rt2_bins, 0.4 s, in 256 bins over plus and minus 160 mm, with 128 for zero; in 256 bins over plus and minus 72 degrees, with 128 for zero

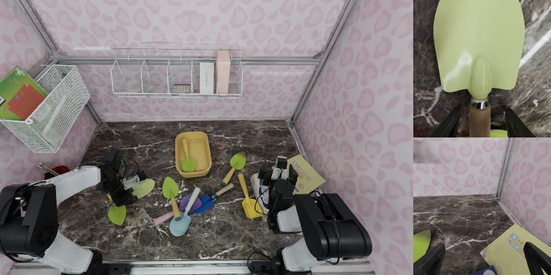R 356 -355 131, 95 -29 -13, -28 -95 10, 94. L 276 281 19, 5 -8 -100, -80 -60 1, 52. Camera -45 -59 803, 64 -1 -77, -1 -100 0

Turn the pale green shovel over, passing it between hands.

0 128 128 128 128 128 128 0 128 128 128 128 128 128 113
